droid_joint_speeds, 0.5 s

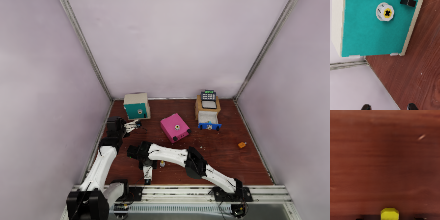R joints 75 147 136 -78 1 -109, 143 170 17, 0 0 -100, -3 100 0, 44. L joints 2 61 45 -16 -1 74, 348 318 196, 83 4 -55, -52 -28 -81, 35. Camera -112 59 873, 64 1 -77, 0 -100 -2

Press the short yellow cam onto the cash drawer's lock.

[0.00, 0.00, 0.00, 0.01, 0.00, 0.00, 0.58, 0.00, 0.00, 0.00, 0.00, 0.00, 0.00, 0.63]
